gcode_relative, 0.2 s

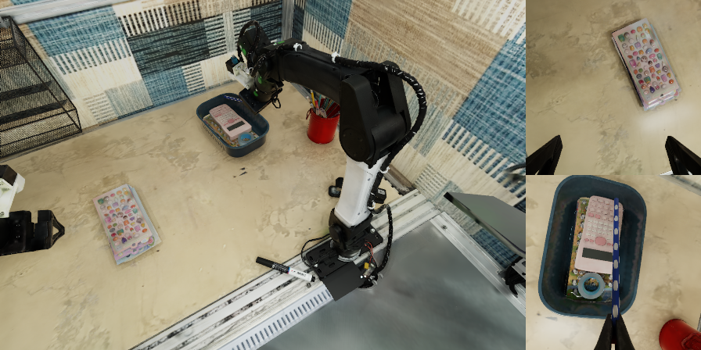R 425 -276 165, 49 0 -87, 27 -95 15, 4. L 267 279 204, 38 -15 -91, -35 -94 1, 94. Camera -136 7 701, 51 -28 -81, -49 -87 0

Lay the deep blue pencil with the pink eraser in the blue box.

T1 G91 G1 X-1.2 Y22.9 Z-13.8 A2.9 B-0.4 C-1.9 S0.0
T2 G91 G1 X0.0 Y0.0 Z0.0 A0.0 B0.0 C0.0 S93.9
